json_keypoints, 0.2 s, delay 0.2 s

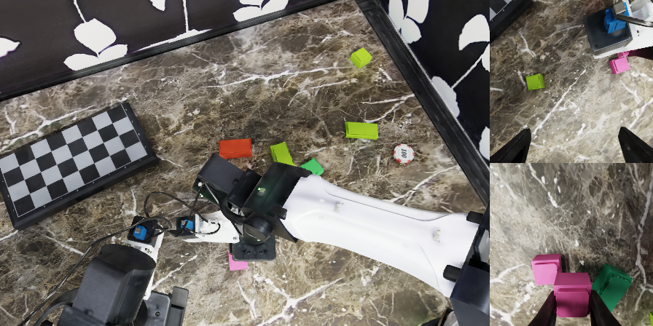R 280 -74 56, 7 15 -99, 95 -33 2, 30. L 240 86 151, 35 -24 -90, -56 -83 0, 86. Camera 132 -15 763, 36 -14 -92, -35 -94 0
{"right": {"points": [271.6, -91.4, 174.6, 255.9, -65.4, 55.8, 303.6, -81.9, 56.6]}, "left": {"points": [197.7, 114.9, 259.4, 210.1, 42.2, 150.8, 270.1, 130.0, 151.0]}}

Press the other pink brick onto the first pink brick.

{"right": {"points": [257.2, -82.3, 176.1, 257.3, -57.9, 58.2, 276.6, -63.3, 58.8]}, "left": {"points": [197.6, 114.9, 259.4, 209.9, 41.9, 150.9, 270.2, 130.3, 151.0]}}
